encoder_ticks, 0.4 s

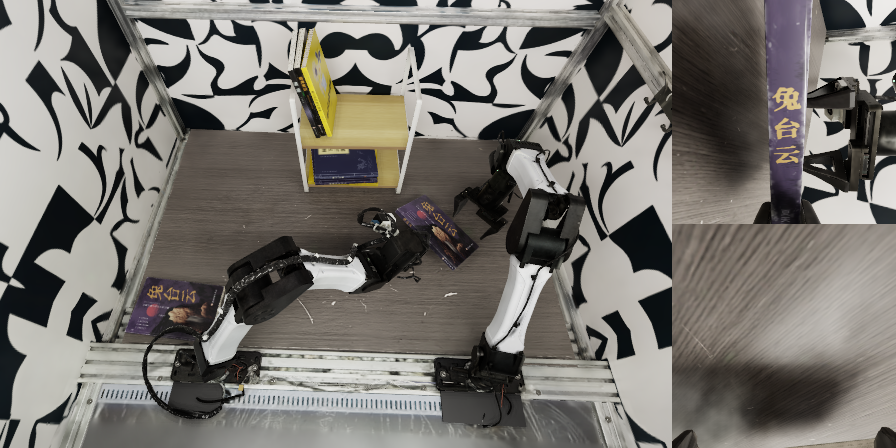R joints -8 130 109 -83 -10 37, 386 -333 55, -20 22 -95, -73 -68 0, 90. L joints -61 121 73 25 -17 -92, 309 -186 105, 66 -64 -40, 21 -36 91, 12. Camera -125 38 904, 50 0 -86, 3 -100 2
1960,3530,3289,1107,1931,2469,90,1358,3422,2881,2328,1854,1005,12

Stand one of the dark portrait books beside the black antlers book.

1960,3499,3286,1110,1931,2469,90,1317,3244,2827,2250,1577,1405,0
